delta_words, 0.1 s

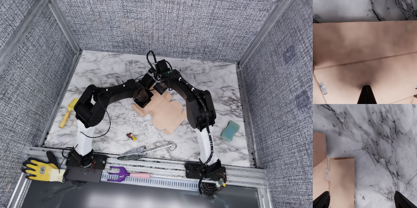R 59 857 581, -2 89 45, 66 -33 68, 84. L -41 900 481, 21 96 20, 68 -28 68, 0. Camera 915, 1 89 46, 100 -2 0

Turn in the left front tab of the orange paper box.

R left 6 down 11 near 10 cw 1 tipright 6 open 8 L left 13 down 23 near 15 tipnear 4 tipleft 4
